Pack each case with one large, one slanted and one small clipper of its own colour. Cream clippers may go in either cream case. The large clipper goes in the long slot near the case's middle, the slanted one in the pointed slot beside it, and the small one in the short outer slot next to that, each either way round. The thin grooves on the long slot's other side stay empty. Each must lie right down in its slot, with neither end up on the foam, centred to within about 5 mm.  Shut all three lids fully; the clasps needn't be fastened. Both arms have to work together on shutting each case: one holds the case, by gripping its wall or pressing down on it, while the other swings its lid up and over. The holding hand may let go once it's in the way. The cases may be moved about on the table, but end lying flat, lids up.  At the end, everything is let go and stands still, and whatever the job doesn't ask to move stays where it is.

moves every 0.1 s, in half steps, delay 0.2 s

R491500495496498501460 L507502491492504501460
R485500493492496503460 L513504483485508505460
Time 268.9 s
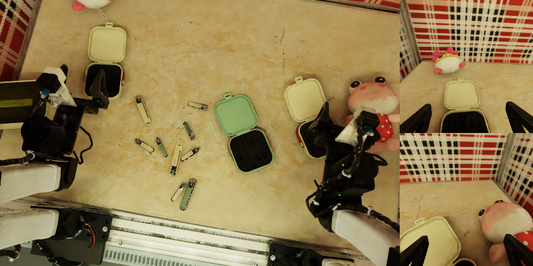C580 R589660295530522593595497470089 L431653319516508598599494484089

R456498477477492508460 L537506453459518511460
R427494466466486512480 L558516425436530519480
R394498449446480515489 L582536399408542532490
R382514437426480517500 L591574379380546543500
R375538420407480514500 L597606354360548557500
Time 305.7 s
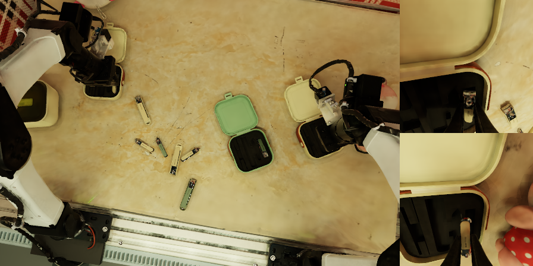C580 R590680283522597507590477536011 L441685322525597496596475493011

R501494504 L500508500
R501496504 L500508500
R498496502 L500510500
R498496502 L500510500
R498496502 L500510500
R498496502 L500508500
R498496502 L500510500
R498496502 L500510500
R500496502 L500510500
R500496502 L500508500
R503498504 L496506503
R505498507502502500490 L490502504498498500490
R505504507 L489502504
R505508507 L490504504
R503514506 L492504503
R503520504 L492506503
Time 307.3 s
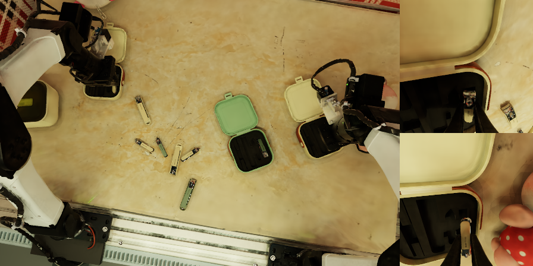C580 R591680283524597508590475535011 L441685322525597496596475493011

R502524500 L492506503
R501526496 L492508503
R501528492494500501490 L496510503
R500528488492500501490 L502510502498502502490
R500528486490500502490 L502510502
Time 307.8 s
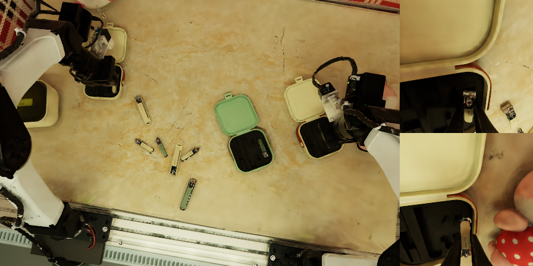C580 R592680286524596512590473534011 L441685322526597496596474493011

R499528484490500502490 L500510502
R499526484490500502490 L496510503
R500522486492500503490 L496510503
R499512492 L496510503
R500504498 L498510502
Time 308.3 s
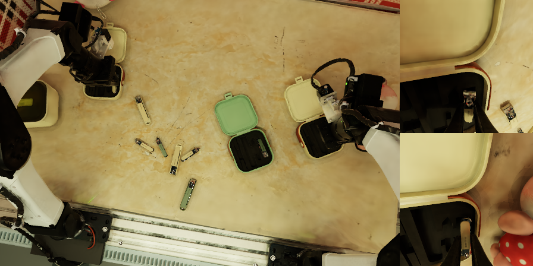C580 R592682285524597509590474534011 L441685322526597496596474493011

L498510502
L498510502
L498510502
L498510502
L500510502
L500510502
L498510502
R494498499 L498502502
R487498498 L498494502
R486498498 L498482502
R487498496 L498470502
R487500496 L500470502
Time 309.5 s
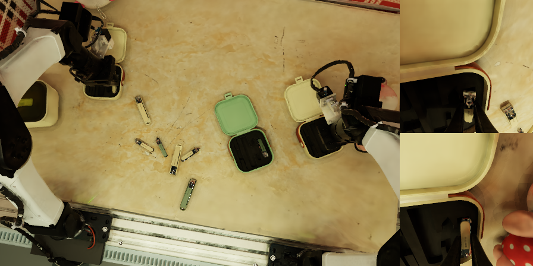C580 R592683284524597508591475534011 L441685322526597496596474493011

R489500496 L501470504
R493500495 L502472502
R493502497 L505474503
R495504497 L505474503
R500504498 L505474503
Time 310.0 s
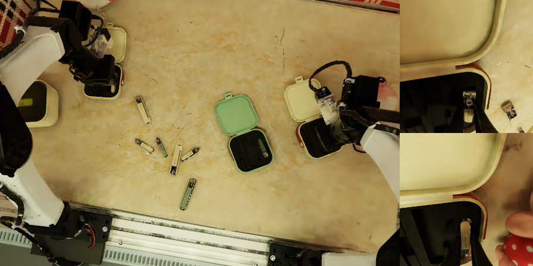C580 R591683284523597508590475535011 L440684322524597495597476493011

R500504500 L505474503
R502504500 L505474503
L505474505
L505478505
L505482503
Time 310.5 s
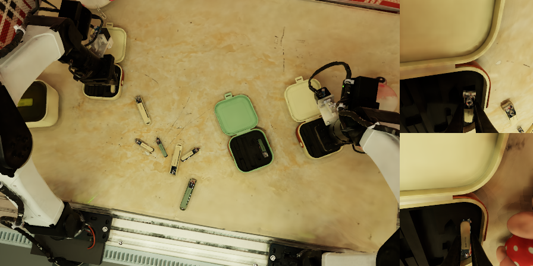C580 R591684284524597508590475535011 L440684322524597494597476493011

L504486501
L502486502
L503488504
L502490502
L502496502
